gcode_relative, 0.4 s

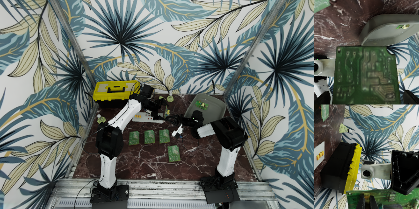R 360 -47 170, 23 97 2, -29 5 96, 7. L 379 -39 219, -5 -81 -58, 92 -27 29, 90. Camera -93 67 887, 63 -6 -78, -9 -100 1

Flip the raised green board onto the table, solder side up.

T1 G91 G1 X0.3 Y-0.1 Z0.0 A0.0 B0.0 C0.0 S0.0
T2 G91 G1 X-0.4 Y0.2 Z-0.1 A0.0 B0.0 C0.0 S31.6
